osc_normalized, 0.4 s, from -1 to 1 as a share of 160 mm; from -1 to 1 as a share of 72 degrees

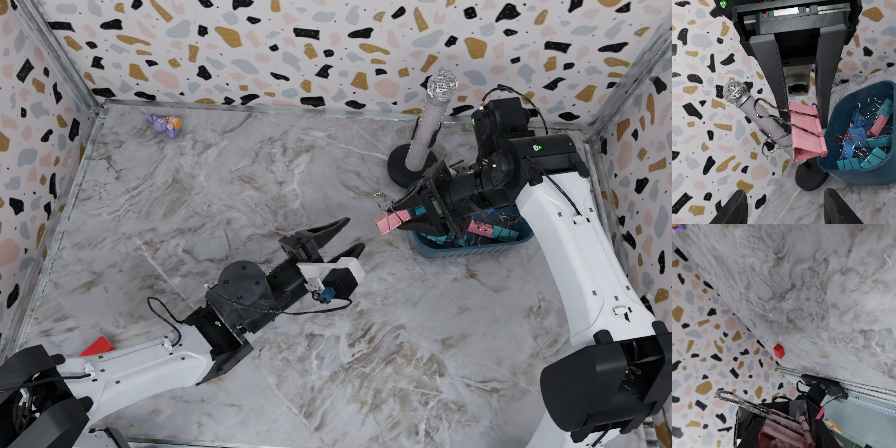R 369 -99 241, 1 74 -67, -59 -54 -60, 25. L 329 -24 240, 67 -74 2, -54 -51 -67, 45. Camera 24 -8 873, 46 1 -89, 6 -100 2

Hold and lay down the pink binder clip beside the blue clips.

[0.002, -0.003, -0.007, -0.002, 0.005, -0.002, 0.58, 0.003, 0.003, -0.006, 0.002, 0.004, 0.002, 0.03]
